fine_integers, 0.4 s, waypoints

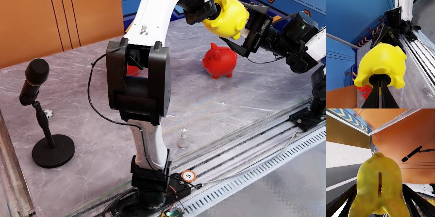R 179 -51 307, 35 80 48, -10 54 -83, 94. L 190 13 347, 15 -79 -60, -82 24 -52, 4. Camera -416 520 712, 64 -39 -66, -52 -86 0
17853,-5149,30741,-10009,3844,-868,9378,18996,1326,34704,12883,-22293,12164,423

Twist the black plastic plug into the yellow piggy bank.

17692,-5078,30769,-10022,3794,-818,5311,18357,3224,35952,12894,-22293,12014,832
